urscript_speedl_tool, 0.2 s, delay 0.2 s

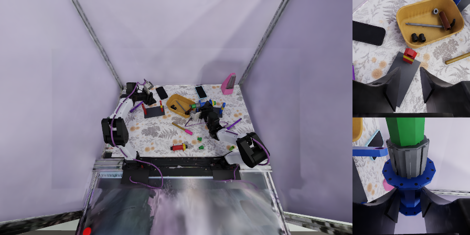R 203 759 556, -22 11 97, 0 -99 11, 34. L -182 767 607, 72 49 49, 60 -10 -79, 37. Camera 958, -2 86 51, 100 2 0

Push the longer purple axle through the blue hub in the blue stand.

speedl(in_tool([-0.080, 0.003, 0.022, 0.08, -0.28, 0.05]), a=5) # right
rq_move(255) # right
speedl(in_tool([-0.005, -0.112, -0.018, 0.13, 0.08, -0.02]), a=5) # left
rq_move(149) # left
